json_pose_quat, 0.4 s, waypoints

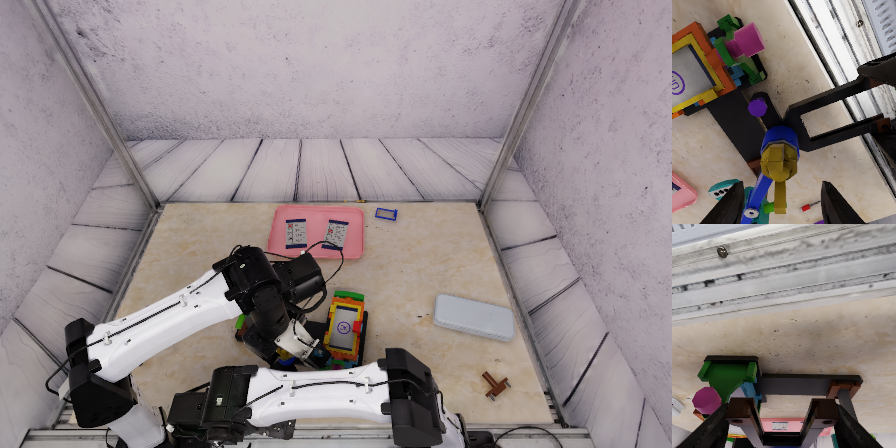R 48 60 149, 27 -8 -96, 19 98 -2, 68. L 146 40 219, -1 -6 -100, -83 56 -2, 50. Camera -133 -67 892, 66 0 -75, 0 -100 0
{"right": {"position": [0.048, 0.060, 0.149], "rotation": [0.139, 0.093, 0.986, -0.025], "gripper": 0.068}, "left": {"position": [0.146, 0.040, 0.219], "rotation": [0.019, 0.468, -0.883, 0.021], "gripper": 0.050}}

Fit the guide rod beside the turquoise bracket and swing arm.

{"right": {"rotation": [0.143, 0.062, 0.988, -0.012], "gripper": 0.065}, "left": {"position": [0.168, 0.068, 0.254], "rotation": [0.018, 0.546, -0.834, 0.069], "gripper": 0.042}}
